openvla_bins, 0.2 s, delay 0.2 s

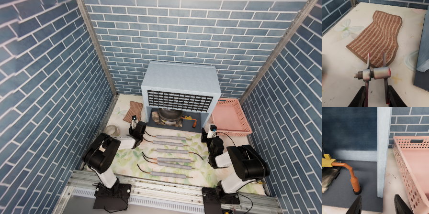R 321 158 902, 3 -63 77, 100 3 -2, 45. L -188 145 962, -27 -28 92, 96 -18 23, 31. Camera 906, 0 -64 -77

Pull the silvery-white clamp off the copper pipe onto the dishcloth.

128 128 128 128 128 128 129 123 119 142 128 127 128 53
